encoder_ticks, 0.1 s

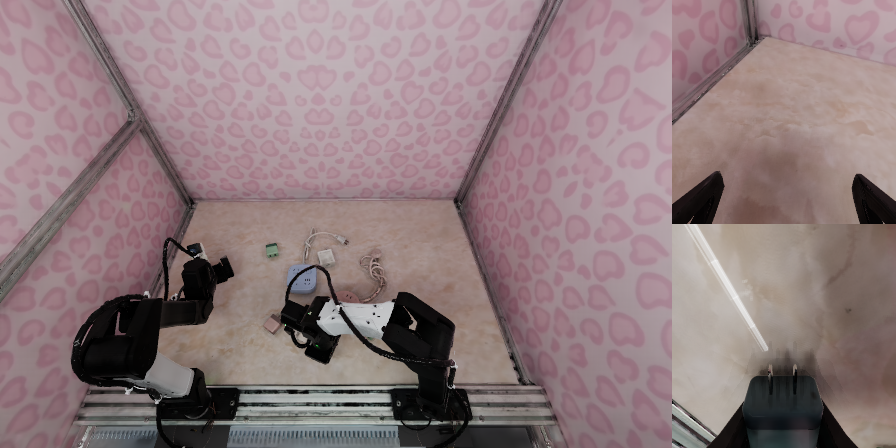R joints 65 106 66 -53 0 -2, 131 -26 21, -2 -3 -100, 92 -39 -1, 39. L joints 2 90 24 39 -13 -11, 389 359 78, 86 26 -44, 33 -94 8, 93. Camera -114 -64 891, 64 1 -77, 0 -100 -1
2785,3249,2799,1447,2045,2027,39,2074,3067,2327,2490,1903,1920,93

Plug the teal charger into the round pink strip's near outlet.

2788,3242,2816,1447,2049,1670,0,2074,3067,2327,2490,1903,1920,93
